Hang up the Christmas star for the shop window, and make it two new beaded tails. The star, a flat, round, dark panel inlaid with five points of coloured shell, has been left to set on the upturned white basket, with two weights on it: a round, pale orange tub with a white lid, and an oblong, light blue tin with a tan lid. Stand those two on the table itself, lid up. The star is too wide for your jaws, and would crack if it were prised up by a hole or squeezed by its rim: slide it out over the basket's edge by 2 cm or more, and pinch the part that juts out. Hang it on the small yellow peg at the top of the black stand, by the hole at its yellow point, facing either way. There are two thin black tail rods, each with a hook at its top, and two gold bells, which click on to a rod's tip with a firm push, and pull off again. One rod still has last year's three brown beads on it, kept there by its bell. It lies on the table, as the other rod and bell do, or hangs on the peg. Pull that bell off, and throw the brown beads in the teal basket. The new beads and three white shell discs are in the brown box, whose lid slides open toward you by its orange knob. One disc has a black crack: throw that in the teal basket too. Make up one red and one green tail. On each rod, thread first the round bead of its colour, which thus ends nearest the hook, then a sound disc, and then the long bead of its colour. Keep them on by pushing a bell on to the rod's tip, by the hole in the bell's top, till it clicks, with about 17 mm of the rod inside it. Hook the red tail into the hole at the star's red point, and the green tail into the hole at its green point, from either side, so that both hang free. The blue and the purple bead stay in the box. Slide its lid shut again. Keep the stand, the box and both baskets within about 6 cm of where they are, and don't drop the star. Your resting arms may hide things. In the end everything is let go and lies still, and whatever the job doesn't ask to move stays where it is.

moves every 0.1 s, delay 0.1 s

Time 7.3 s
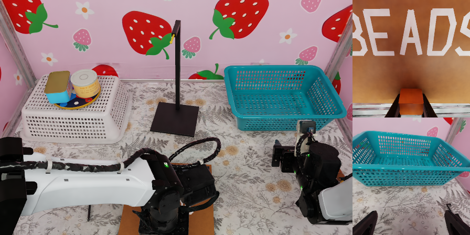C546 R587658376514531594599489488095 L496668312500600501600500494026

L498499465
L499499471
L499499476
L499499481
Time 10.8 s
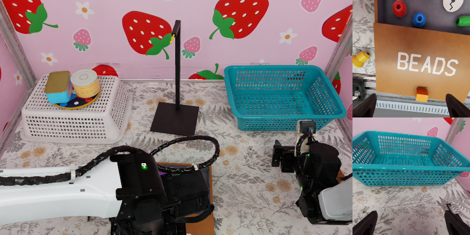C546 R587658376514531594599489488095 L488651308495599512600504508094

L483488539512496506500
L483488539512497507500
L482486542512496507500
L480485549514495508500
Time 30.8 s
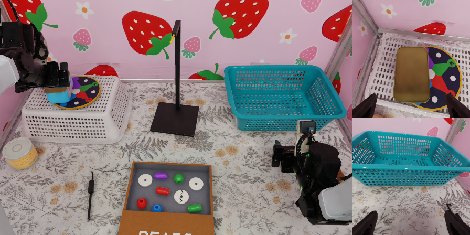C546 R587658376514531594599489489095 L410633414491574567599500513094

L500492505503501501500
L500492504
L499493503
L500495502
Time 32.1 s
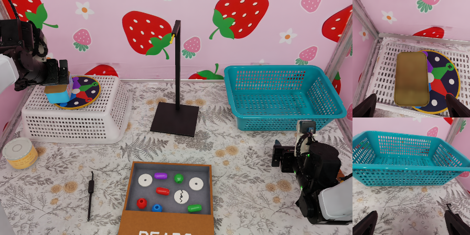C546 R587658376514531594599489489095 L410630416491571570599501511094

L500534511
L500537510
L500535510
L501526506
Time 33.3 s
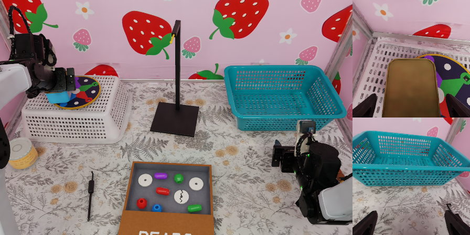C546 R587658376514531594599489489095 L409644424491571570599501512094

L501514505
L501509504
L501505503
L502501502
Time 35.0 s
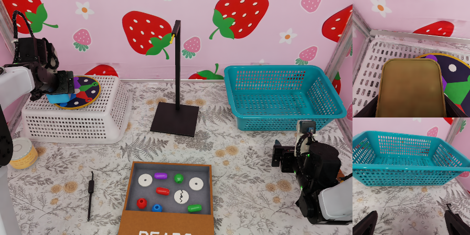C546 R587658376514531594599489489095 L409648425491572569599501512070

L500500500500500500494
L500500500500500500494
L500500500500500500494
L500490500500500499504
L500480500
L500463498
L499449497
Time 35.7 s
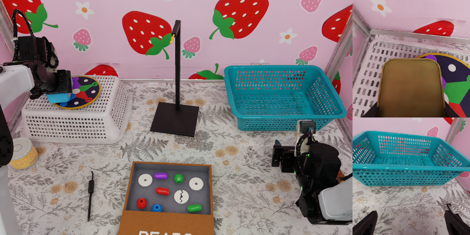C546 R587658376514531594599489489095 L409646425492572568599500512063

L496447483501499500500
L494452468
L492462453500498500500
L488463446
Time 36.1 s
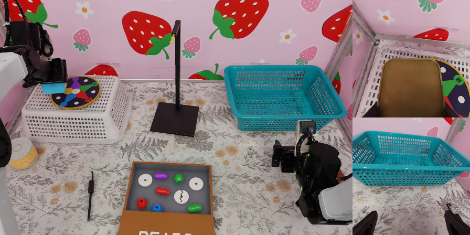C546 R587658376514531594599489489095 L408636423491573568599500512063

L488467450502498501500
L489474452
L491482453502499501500
L492488455
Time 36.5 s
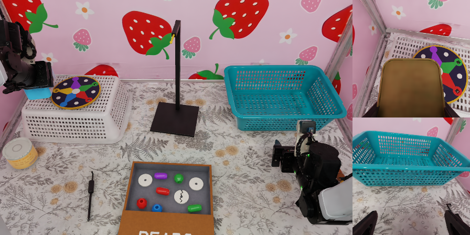C546 R587658376514531594599489489095 L404630408489573567599500516063

L492490456503500501500
L491491457504500501500
L492493459504500501500
L492495461505500502500
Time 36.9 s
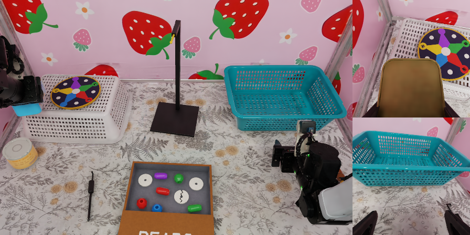C546 R587658376514531594599489489095 L401632394487575564598500519063

L492496462506501502500
L492499463506501502500
L492502463506501502500
L492504465506501502500
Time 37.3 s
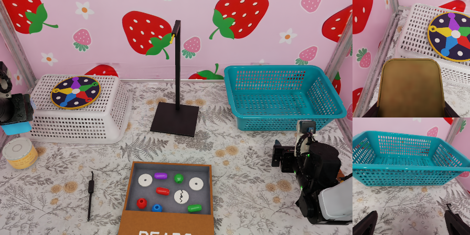C546 R587658376514531594599489489095 L397635381486575564598500522063

L494506466506501502500
L494510467505501503500
L494513469505502503500
L494515470505502503500
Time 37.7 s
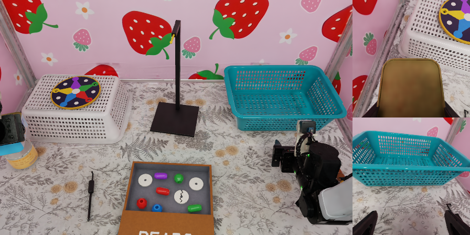C546 R587658376514531594599489489095 L394641369484575564597500525063

L494517471505502503500
L495518472506503503500
L495520473506503503500
L495523476506503503500
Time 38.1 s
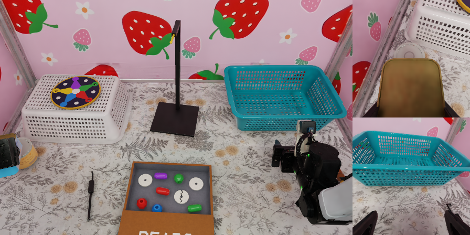C546 R587658376514531594599489489095 L391650358482576563596500528063

L496525479506503503500
L498520486506504503500
L499521492506505503500
L500520499507505504500
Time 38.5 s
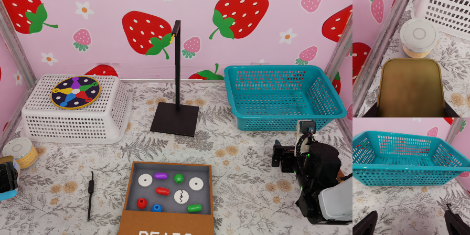C546 R587658376514531594599489489095 L389661349482576562596499529063

L500517502506505504500
L501518503505504503500
L500513505505503503500
L500512505505503503500
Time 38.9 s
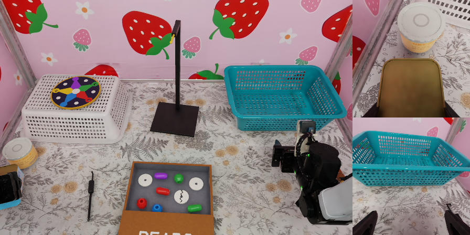C546 R587658376514531594599489489095 L389668348482575563596499528063

L500510503505503503500
L501508503505503503500
L501506503505503502500
L501505502504503502500
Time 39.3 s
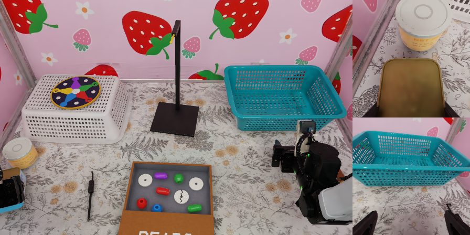C546 R587658376514531594599489489095 L389673348481574564596500528063

L502503502504503502500
L503504501503503501500
L503506500503503501500
L504507500502503501500
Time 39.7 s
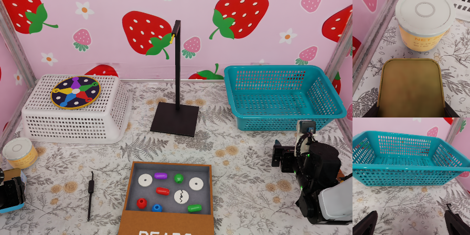C546 R587658376514531594599489489095 L388675349481573565596500527063

L504505499502502501500
L505504497
L506504496
L506504496
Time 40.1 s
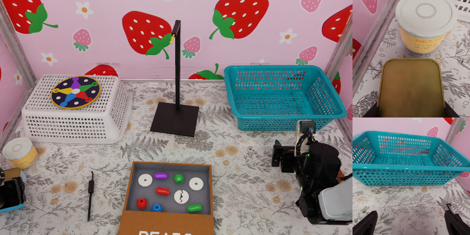C546 R587658376514531594599489489095 L388675350480572567596501527063

L506504496
L506504496
L506504496
L506504496
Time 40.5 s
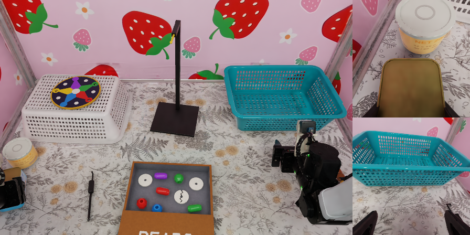C546 R587658376514531594599489489095 L388675350480571568596502527063

L506505495
L505505495
L504505496
L503505496
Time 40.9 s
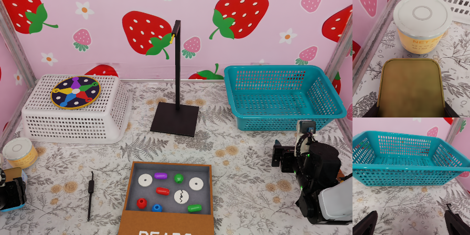C546 R587658376514531594599489489095 L388675350480570569597502526063

L503505496
L503505496
L503505496
L502504496
L502504496
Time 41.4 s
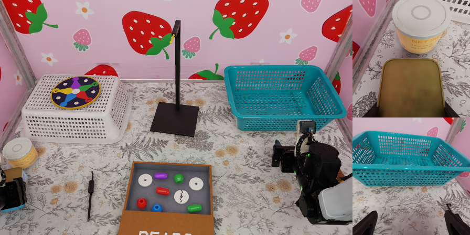C546 R587658376514531594599489489095 L389675350481570569597501525063

L502504497
L501504497
L500503498
L500503498
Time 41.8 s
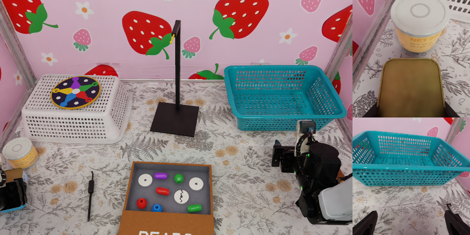C546 R587658376514531594599489489095 L389675350482571568597501525063

L500503498
L500503498
L500503498
L500503498
L500503498
L500502498
L500502498
L500502499
L500502499
L500502499
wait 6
L501501499500500499532
L501501499500500499532
L498496503502501501520
L493487511506500504500
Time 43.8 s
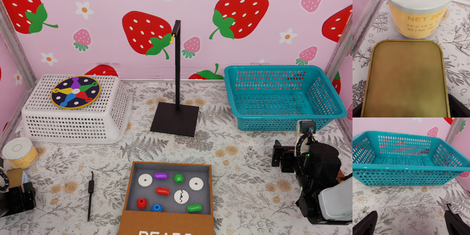C546 R587658376514531594599489489095 L391679346484576563597499525093

L493487510506500503500
L493487510506500503500
L494470507506500503500
L495454504506500503500
L499441506506501503500
L505443508503502501500
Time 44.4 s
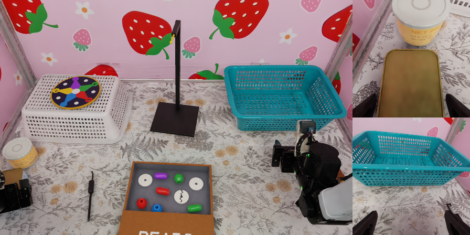C546 R587658376514531594599489489095 L389671347481572567596502527094

L515456517500504497500
L522465526498505495500
L521472534498505496500
L516476536499503498500
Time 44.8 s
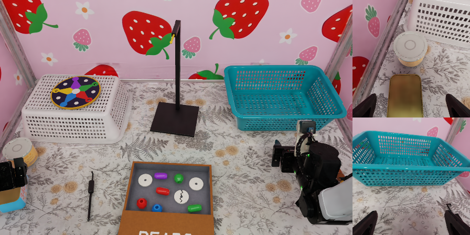C546 R587658376514531594599489489095 L393655354484569570598502521094

L512479537500501499500
L508483528
L507481532502500500500
L508479535503501501500
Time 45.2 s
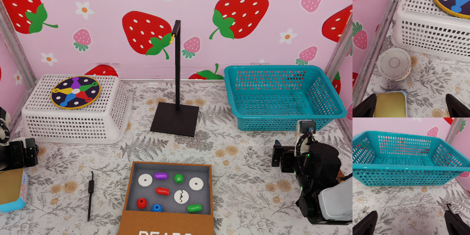C546 R587658376514531594599489489095 L398651364488571570599500517094

L511477543503502501500
L509479535503501501500
L508480536504501501500
L509482537503501501500
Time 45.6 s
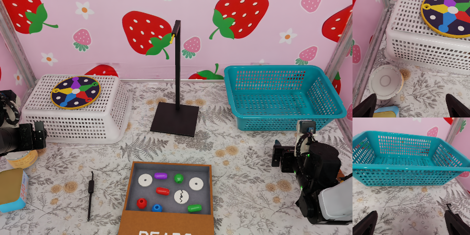C546 R587658376514531594599489489095 L401647375491570570599500513094

L513482544503503501500
L511483537504502501500
L510483536504502501500
L511483538504502501500
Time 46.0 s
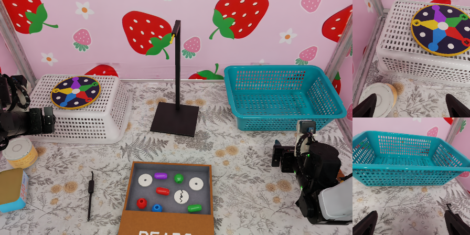C546 R587658376514531594599489489095 L405644385493570571599500510094

L513481547505503501500
L512483538504503500500
L512486536504503500500
L513487538504503500500
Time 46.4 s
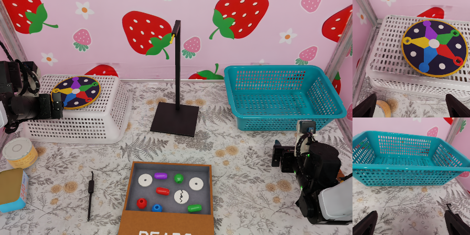C546 R587658376514531594599489489095 L409642397495569573600500507094

L516487545504504501500
L514489536503503501500
L514491535503503501500
L514492537503503500500
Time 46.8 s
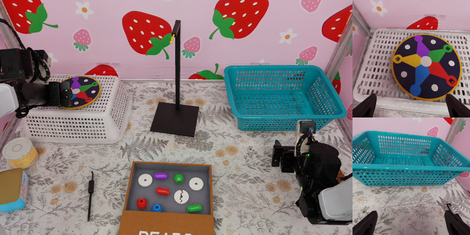C546 R587658376514531594599489489095 L413640408498567574600500502094

L515492542504503500500
L514494534503503500500
L513494527503503500500
L511493525503503500500
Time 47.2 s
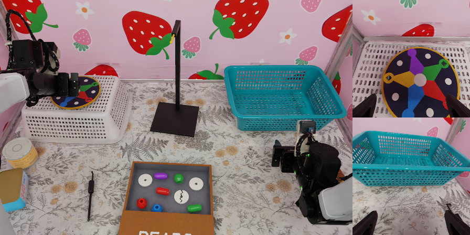C546 R587658376514531594599489489095 L416641418500567575600500499094

L511492525503503500500
L512493523503503500500
L512495519503503500500
L512494516503503500500
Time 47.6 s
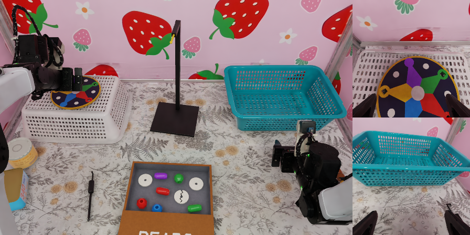C546 R587658376514531594599489489095 L417641424501566575600500498094

L510494515503502500500
L510493515503502500500
L510492516503502500500
L510493515503502500500
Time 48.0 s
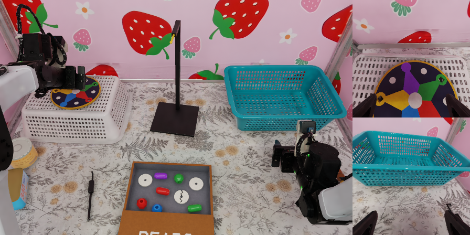C546 R587658376514531594599489489095 L419641427502566575600500497094

L509494512502502500500
L508494509
L507494507
L507493506
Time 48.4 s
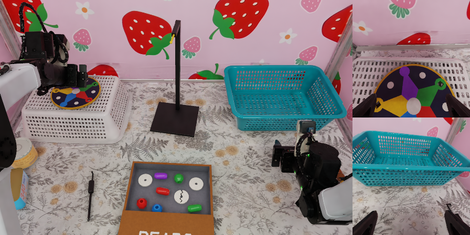C546 R587658376514531594599489489095 L419641429503566575600500496094

L507493506502502500500
L507493506503502500500
L506494506
L505497504
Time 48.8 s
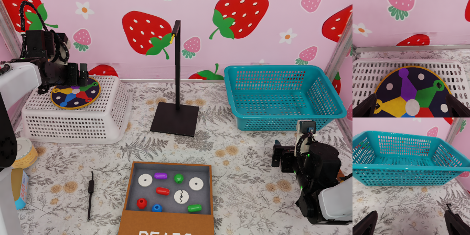C546 R587658376514531594599489489095 L420640430503565576600500496094

L502497504
L500496504
L500496503
L500497502
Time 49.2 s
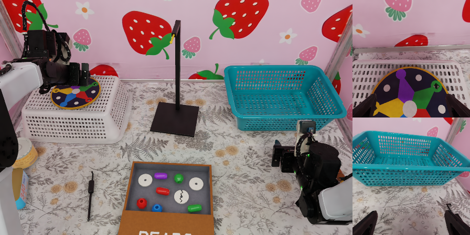C546 R587658376514531594599489489095 L421640430504565576600500495094

hold
hold
hold
hold
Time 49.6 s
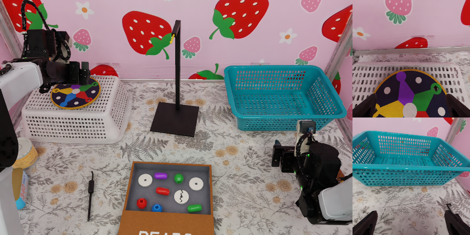C546 R587658376514531594599489489095 L421639431504563577600500495094

hold
R486500495494496497460
R471501490488491495460
R459500485483487493477
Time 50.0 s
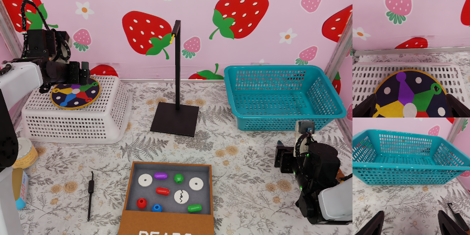C546 R584658375512533594599488492066 L421639431504563577600500495094

R459502484480487491500
R463511481476488489500
R465518478473489488500
R466519475472489488500
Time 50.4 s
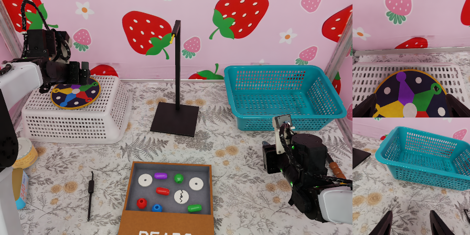C546 R568654372498544590598482511054 L421639431504563577600500495094

R466516475473489488500
R467513474474489487500
R468512474475489487500
R469512473475489487500
